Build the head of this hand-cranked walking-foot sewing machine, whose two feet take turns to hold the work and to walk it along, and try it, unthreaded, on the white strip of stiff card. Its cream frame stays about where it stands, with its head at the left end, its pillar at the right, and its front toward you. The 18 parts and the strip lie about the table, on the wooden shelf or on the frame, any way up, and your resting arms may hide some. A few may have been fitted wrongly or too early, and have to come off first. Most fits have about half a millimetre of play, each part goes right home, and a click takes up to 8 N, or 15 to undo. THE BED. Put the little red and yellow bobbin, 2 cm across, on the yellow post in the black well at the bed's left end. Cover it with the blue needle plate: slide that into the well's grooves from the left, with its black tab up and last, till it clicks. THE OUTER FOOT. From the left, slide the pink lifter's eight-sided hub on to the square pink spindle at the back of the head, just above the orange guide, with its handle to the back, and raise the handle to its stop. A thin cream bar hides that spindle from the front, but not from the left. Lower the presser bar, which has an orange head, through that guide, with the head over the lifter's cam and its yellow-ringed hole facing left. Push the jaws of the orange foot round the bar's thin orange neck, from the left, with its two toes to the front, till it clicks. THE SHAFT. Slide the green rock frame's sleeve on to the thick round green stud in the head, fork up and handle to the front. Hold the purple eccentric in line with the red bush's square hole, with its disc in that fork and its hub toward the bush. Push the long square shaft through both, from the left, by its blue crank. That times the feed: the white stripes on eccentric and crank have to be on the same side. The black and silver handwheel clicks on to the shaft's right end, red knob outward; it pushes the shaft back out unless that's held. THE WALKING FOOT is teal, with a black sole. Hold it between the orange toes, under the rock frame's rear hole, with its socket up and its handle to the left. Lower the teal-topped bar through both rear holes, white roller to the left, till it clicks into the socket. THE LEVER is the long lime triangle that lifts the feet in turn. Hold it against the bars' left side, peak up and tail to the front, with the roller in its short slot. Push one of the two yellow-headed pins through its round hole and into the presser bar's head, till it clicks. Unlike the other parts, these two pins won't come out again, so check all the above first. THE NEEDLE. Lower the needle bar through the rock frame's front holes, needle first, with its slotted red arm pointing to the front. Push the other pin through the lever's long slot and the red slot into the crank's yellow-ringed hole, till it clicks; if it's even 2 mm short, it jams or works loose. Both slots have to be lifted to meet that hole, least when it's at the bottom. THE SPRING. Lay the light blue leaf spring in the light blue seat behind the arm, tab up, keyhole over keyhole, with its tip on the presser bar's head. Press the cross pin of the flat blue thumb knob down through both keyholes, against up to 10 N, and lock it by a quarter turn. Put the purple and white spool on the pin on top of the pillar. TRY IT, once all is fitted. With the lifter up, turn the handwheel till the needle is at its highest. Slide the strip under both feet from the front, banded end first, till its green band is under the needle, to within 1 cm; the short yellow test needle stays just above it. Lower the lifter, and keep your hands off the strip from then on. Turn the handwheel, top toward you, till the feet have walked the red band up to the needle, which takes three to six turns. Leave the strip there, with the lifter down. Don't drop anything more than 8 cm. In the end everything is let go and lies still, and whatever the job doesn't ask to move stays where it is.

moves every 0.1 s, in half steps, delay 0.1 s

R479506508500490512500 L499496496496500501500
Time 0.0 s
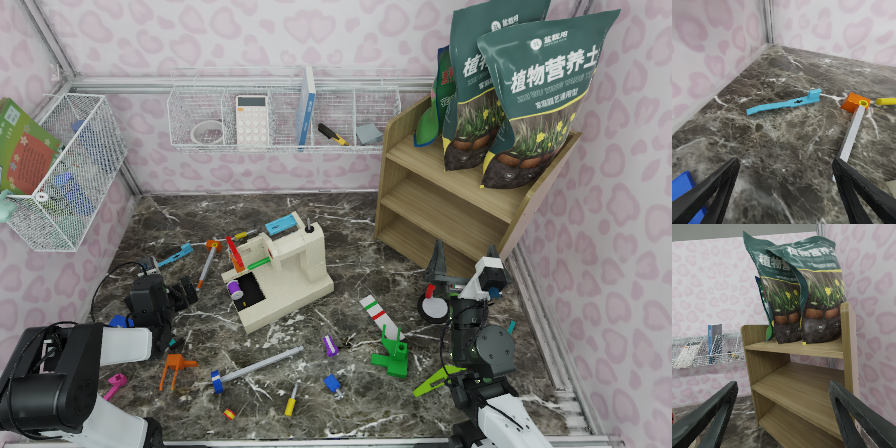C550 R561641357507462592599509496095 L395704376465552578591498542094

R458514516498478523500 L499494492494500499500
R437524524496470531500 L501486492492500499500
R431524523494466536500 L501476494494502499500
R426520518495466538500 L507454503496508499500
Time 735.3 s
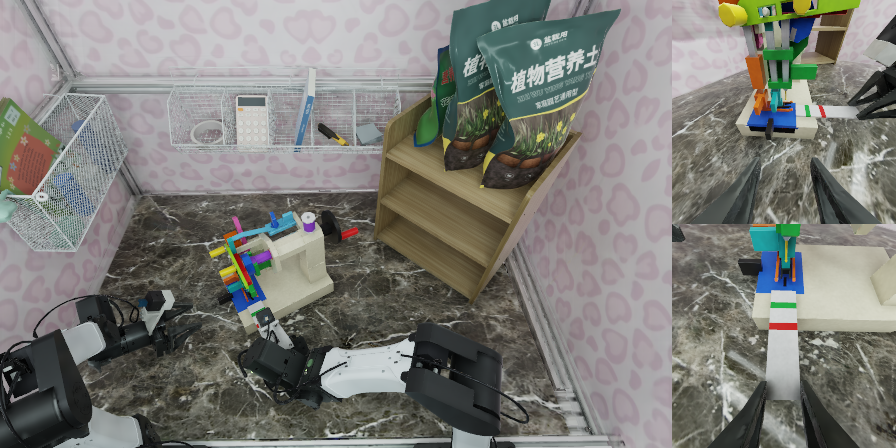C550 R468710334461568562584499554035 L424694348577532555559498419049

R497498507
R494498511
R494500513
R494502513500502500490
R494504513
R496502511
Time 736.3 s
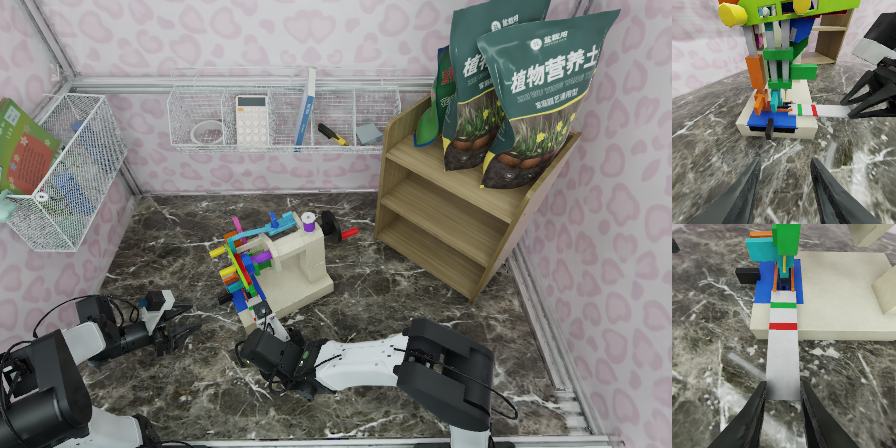C550 R466710338461567563584499553035 L424694348577532555559498419049

R494502513
R494502511
R494502513
R494502513
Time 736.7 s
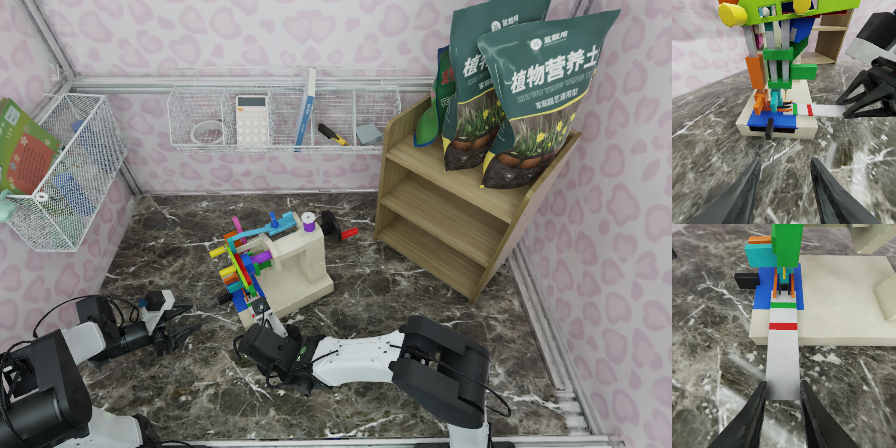C550 R464710340461567563585499553035 L424694348577532555559498419049

R494502511
R494502513
R494502511
R496504511
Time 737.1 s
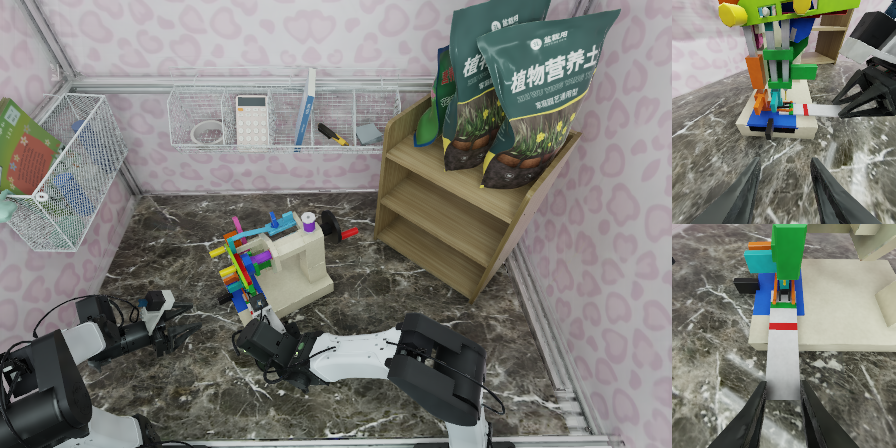C550 R463709342461567563584500553035 L424694348577532555559498419049

R494504511
R494502513
R494502513
R499502508
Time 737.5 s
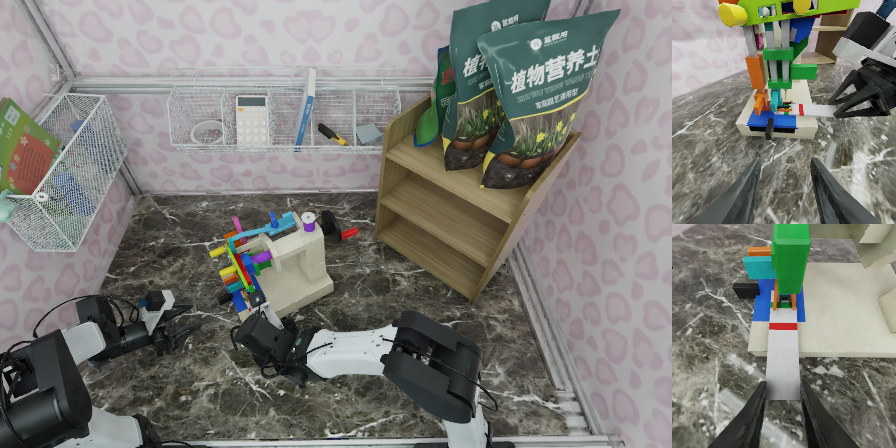C550 R462709344460567563584500554035 L424694348577532555559498419049

R502504502
R502504500
R502504500
R502504500
R504504499
R504504499
R504504499
R504504499
R504504499
R504504499
R502502500
R502502498
hold
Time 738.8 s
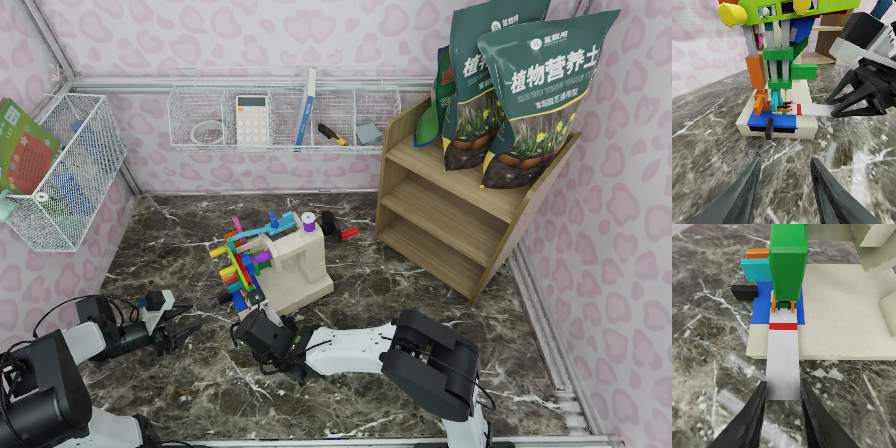C550 R462710345461567563584499554035 L424694348577532555559498419049

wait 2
R498500500
hold
R498500500500500500527
R498498500500500502527
R498498500500500502524
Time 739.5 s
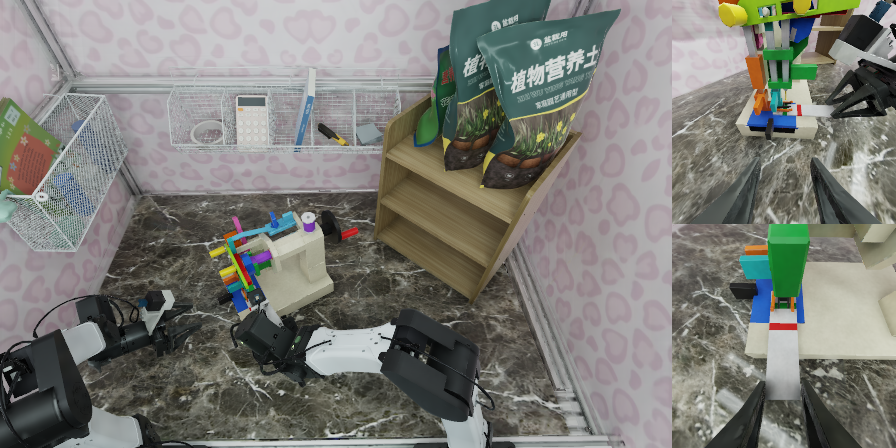C550 R462710345461568562584499554049 L424694348577532555559498419049

hold
hold
hold
hold
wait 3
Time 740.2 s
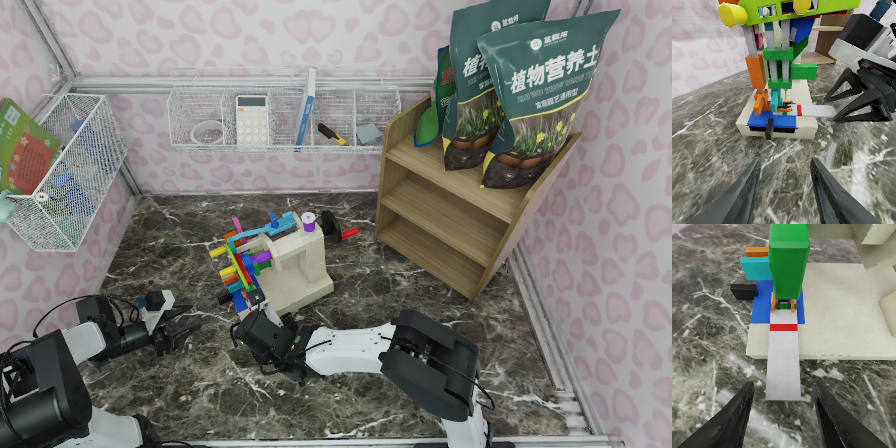C550 R462710345461568562584499554061 L424694348577532555559498419049

hold
hold
R512496486 L505488493484496499460
R521494472499502496500 L508478486467492498460
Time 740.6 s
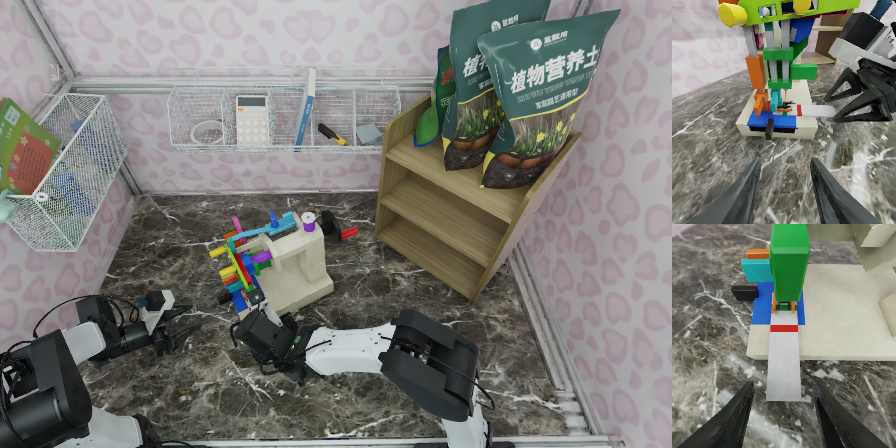C550 R462710345461567563584500554061 L424694348577532555559498419040

R538482450495500497500 L508464486457488500469
R549466432494498499500 L508462486449486499489
R544462443 L506478487455488498500
R552442462488500510500 L503468493451484501500
